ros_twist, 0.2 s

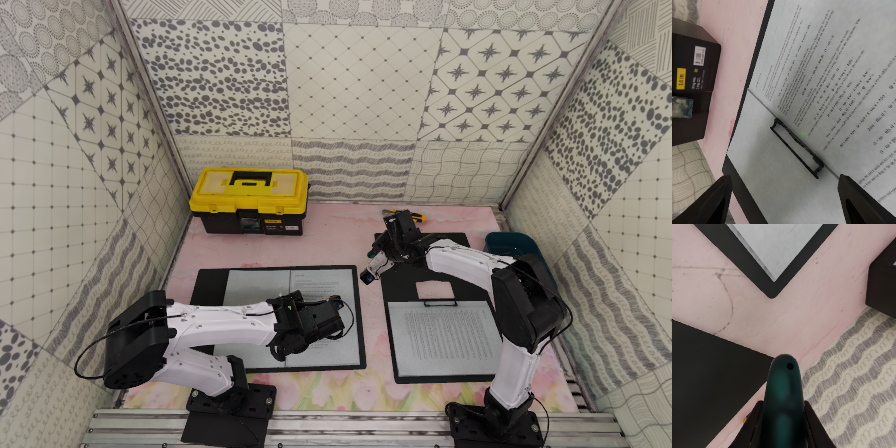R 404 -31 115, 56 32 -77, 39 72 58, 26. L 192 180 104, 68 15 -72, -59 -46 -66, 78. Camera -208 67 902, 66 4 -75, 8 -100 3

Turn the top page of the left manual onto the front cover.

right_twist: {linear: {x: 0.000, y: 0.003, z: 0.007}, angular: {x: -0.01, y: -0.03, z: -0.01}}
right_gripper: {position: 0.000}
left_twist: {linear: {x: -0.079, y: -0.129, z: 0.004}, angular: {x: 0.28, y: -0.08, z: -0.28}}
left_gripper: {position: 0.082}
